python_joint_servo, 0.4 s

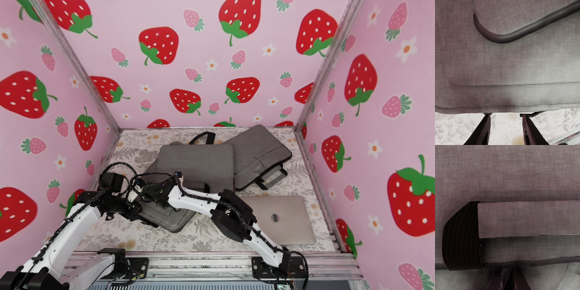R joints 66 129 108 -60 25 67, 259 98 60, 44 -3 -90, -6 -100 1, 12. L joints -2 61 44 -57 9 25, 205 272 95, 25 -17 -95, -48 -88 3, 36. Camera -92 -88 879, 63 1 -78, 0 -100 -2
right.servo_j([1.157, 2.258, 1.890, -1.041, 0.432, 1.164])
right.gripper.move(0.012)
left.servo_j([-0.039, 1.065, 0.759, -1.001, 0.150, 0.432])
left.gripper.move(0.036)

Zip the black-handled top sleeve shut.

right.servo_j([1.156, 2.261, 1.900, -1.049, 0.433, 1.162])
right.gripper.move(0.000)
left.servo_j([-0.046, 1.009, 0.782, -0.946, 0.159, 0.451])
